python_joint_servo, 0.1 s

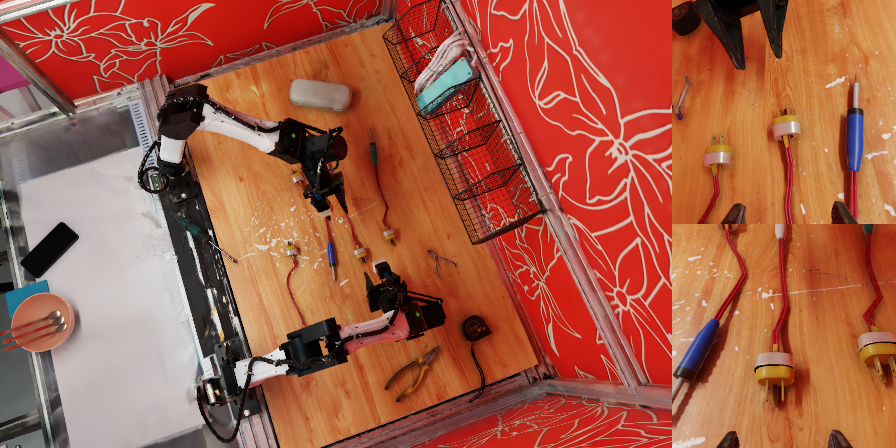R joints -2 134 102 -67 -60 -98, 423 -175 74, -4 87 -50, 100 3 -3, 44. L joints -26 110 78 -19 40 61, 377 -1 131, 15 -79 -59, -95 5 -31, 43. Camera 246 -350 1400, 9 24 -97, 94 -33 1
right.servo_j([-0.030, 2.341, 1.776, -1.175, -1.047, -1.718])
right.gripper.move(0.044)
left.servo_j([-0.453, 1.920, 1.354, -0.335, 0.691, 1.069])
left.gripper.move(0.043)

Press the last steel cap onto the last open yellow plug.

right.servo_j([-0.039, 2.298, 1.796, -1.264, -1.028, -1.759])
right.gripper.move(0.045)
left.servo_j([-0.449, 1.915, 1.369, -0.334, 0.688, 1.064])
